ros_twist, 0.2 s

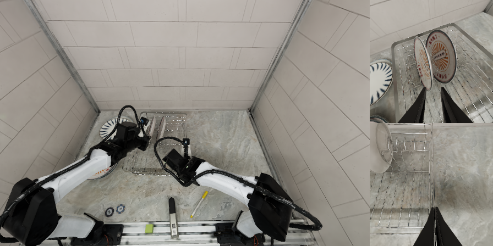R 293 -76 115, 67 -4 -74, -4 -100 1, 2. L 397 126 167, 72 -31 -62, -44 -89 -7, 26. Camera -52 -61 806, 65 -1 -76, -1 -100 1

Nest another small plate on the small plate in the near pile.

right_twist: {linear: {x: 0.000, y: 0.000, z: 0.000}, angular: {x: 0.00, y: 0.00, z: 0.00}}
right_gripper: {position: 0.000}
left_twist: {linear: {x: 0.007, y: 0.007, z: -0.005}, angular: {x: 0.00, y: 0.00, z: 0.00}}
left_gripper: {position: 0.027}
